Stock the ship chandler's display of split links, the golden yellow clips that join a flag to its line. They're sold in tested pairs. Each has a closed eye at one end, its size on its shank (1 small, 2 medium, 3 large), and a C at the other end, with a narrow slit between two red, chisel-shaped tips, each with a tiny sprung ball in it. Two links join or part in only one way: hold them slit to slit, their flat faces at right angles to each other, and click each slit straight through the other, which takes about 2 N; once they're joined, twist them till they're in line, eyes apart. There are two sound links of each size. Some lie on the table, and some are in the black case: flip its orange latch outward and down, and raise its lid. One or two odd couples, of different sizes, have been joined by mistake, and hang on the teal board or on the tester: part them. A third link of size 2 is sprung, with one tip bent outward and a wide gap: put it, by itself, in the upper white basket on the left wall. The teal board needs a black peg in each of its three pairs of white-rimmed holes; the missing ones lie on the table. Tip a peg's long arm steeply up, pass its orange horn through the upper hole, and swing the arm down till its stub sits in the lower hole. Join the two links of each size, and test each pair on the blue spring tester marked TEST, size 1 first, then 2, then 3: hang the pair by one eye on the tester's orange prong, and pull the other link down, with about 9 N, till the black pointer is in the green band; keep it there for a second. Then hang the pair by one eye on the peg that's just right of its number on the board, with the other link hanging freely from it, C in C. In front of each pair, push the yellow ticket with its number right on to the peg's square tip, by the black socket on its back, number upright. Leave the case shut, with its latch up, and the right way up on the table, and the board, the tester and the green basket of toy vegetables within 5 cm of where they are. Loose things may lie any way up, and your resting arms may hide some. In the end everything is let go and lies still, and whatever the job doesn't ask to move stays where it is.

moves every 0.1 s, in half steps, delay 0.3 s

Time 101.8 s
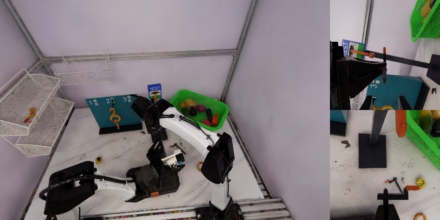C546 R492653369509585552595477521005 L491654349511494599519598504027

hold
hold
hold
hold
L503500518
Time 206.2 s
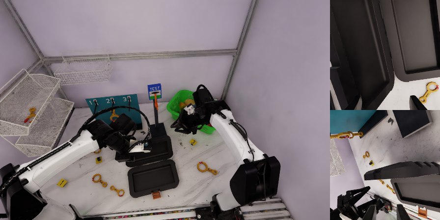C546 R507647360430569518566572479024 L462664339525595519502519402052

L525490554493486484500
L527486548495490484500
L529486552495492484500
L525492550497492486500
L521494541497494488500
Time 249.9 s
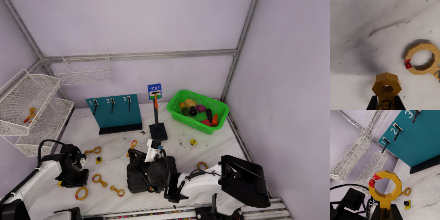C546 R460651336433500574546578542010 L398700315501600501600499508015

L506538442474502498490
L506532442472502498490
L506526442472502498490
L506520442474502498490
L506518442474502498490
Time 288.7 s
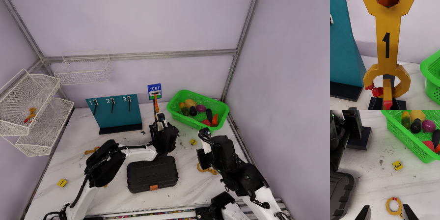C546 R537654338478564574594493534037 L487670392467510594595500533005

L489616487474506530495
L489612487474506530495
L487614485472506532495
L487616485472506534495
L487620485470506534495
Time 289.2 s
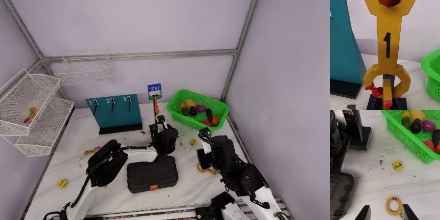C546 R537654338478564574594493534037 L487673392468510594595500533005

L487624483470508536495
L487628483468508536495
L487630483467508538495
L487628483467508538495
L487624483467508538495
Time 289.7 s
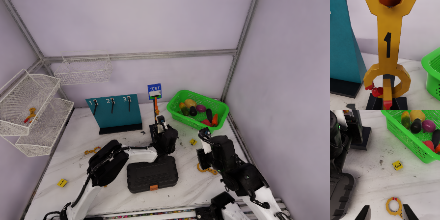C546 R537654338478564574594493534037 L487674392468510594595500533005

L487622483468508536495
L487622481468508536495
L487622481468508536495
L487622481467508538495
L487622481467508538495
L487622481467508538495
L487622481468508536495
L487622481468508536495
L487622481467508538495
L487622481467508538495
L487622481467508538495
L487622481467508538495
L491572487478504525495
L495522492489502513495
L499478492495502508495
L503440490500500502495
L503454490496500506495
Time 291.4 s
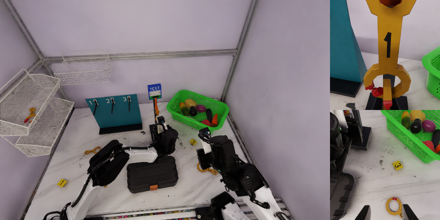C546 R537654338478564574594493534037 L487675392467510594594499533005

L503470490495502508495
L497488488493500510495
L497494488493500508495
L497494488493500508495
L497492490495502508495
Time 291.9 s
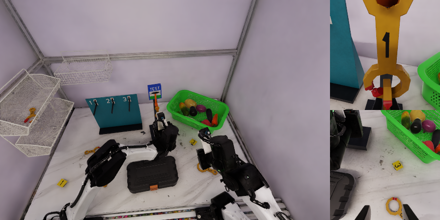C546 R537654338478564574594493534037 L488668393468509594594497533005

L497492490498502506495
L499496492
L500496494
L502496494
L502496496
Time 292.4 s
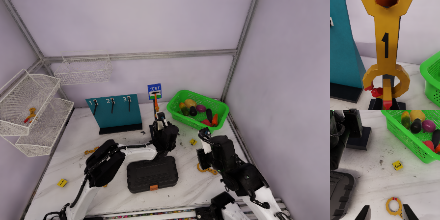C546 R537654338478564574594493534037 L487668392467510594594501533005

L502496498
L500496500
L500496500
L500496500
L502496502
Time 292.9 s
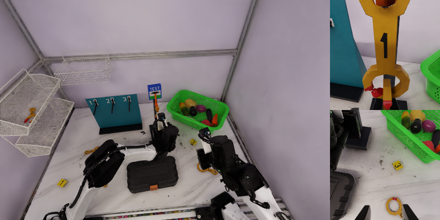C546 R537654338478564574594493534037 L487668391467510594595503532005

L502496502
L502496502
L500496502
L500496502
hold
hold
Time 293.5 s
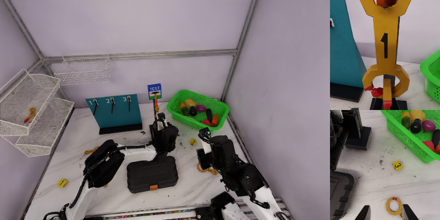C546 R537654338478564574594493534037 L487668391468510594595503532005

hold
L500498500500498498533
L500498500500498498533
L500498500500498498524
hold
hold
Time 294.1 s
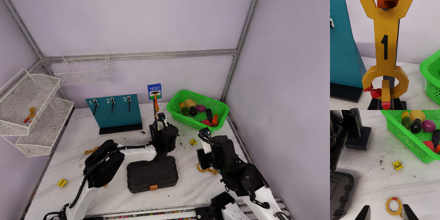C546 R537654338478564574594493534037 L487668391468510594595502532025

hold
L503490484
L508484464500500502500
L509458456498506502500
L507434454498510500500
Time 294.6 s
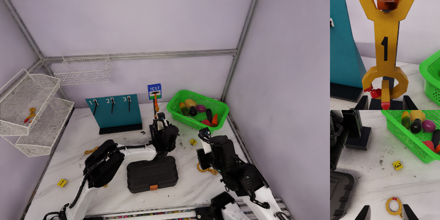C546 R537654338478564574594493534037 L487667391468510594595501532037

L498416462498514502500
L496414470496516502500
L499456480494514506500
L505496488491512511500
L508528495491508513500
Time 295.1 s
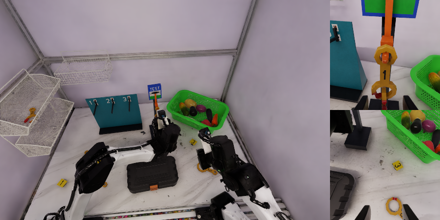C546 R537654338478564574594493534037 L489653384472509596596497528037

L508536499491506511500
L506534498493506512500
L506532498493504510500
L506528498495504508500
L506518500498502506500
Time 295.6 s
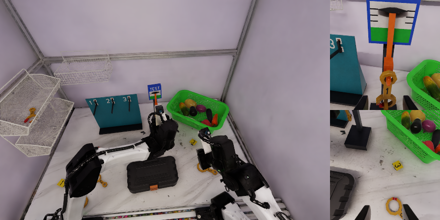C546 R537654338478564574594493534037 L489647382476510597597497524037

L504516500
L502512502
L502510502
L502508502
L502506502
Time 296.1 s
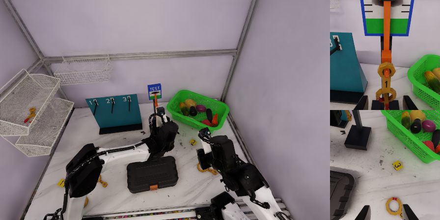C546 R537654338478564574594493534037 L489649382478511597597501522037

hold
hold
hold
hold
L495498512500492500500
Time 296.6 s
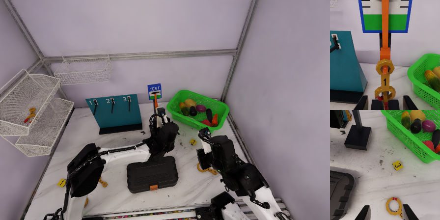C546 R537654338478564574594493534037 L489650382478511597597502522037

L491496521498484500500
L488494527498480500500
L484486523500480498500
L477486521500482498500
L472490522500484500500
L474492524500488500500
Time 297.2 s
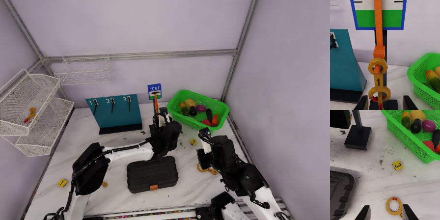C546 R537654338478564574594493534037 L491651384475512596597502525037

L474492526500488500500
L478490523500490498500
L483486517502492498500
L485486511502492498500
L485486509502494498500
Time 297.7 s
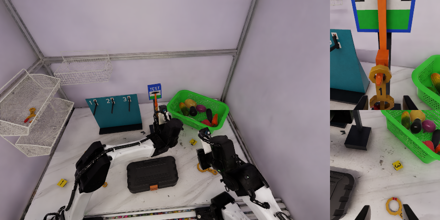C546 R537654338478564574594493534037 L489652387470513595595503530037

L485486509502494498500
L486484507502494498500
L488486507502494498500
L492488503
L496494502
hold
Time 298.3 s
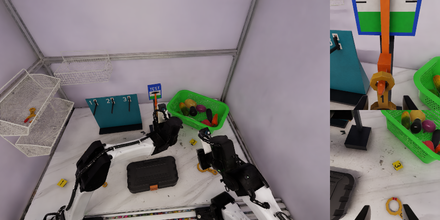C546 R537654338478564574594493534037 L488651389468512594595503532037

hold
hold
hold
hold
L500500500500500498462
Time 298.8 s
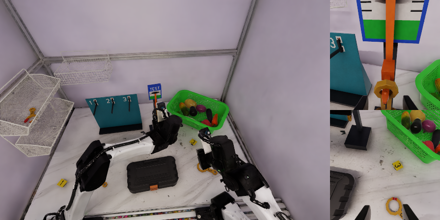C546 R537654338478564574594493534037 L487650389467512594594502533037

L500502500500500500462
L500502500500500500483
L500502500500500500491
L500502500500500500490
L500502500500500500490
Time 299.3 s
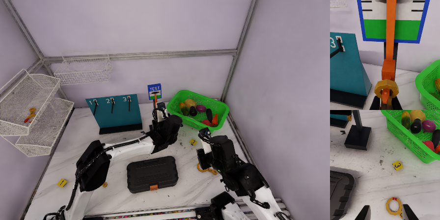C546 R537654338478564574594493534037 L487650389467512593594502533010

L507498480
L517494461500502500490
L520494435
L522494415
L502496412494506502490
L475492418490506501491
L429478449490504495490
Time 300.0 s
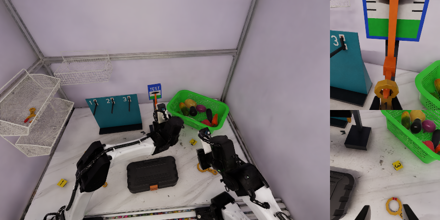C546 R537654338478564574594493534037 L489650386465512593594500535010

L401466476491502491490
L394472489489504489490
L426478497491504491490
L434488494487508491490
L435496490484510493490
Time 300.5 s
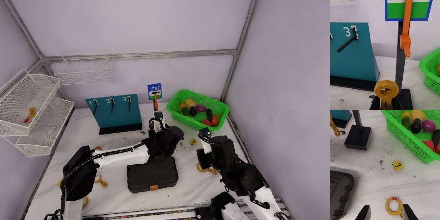C546 R537654338478564574594493534037 L482651375468517593595505531010

L421498487482512495490
L408490490483510491490
L408486490483512491490
L417490489483514491490
L419496487480516495490
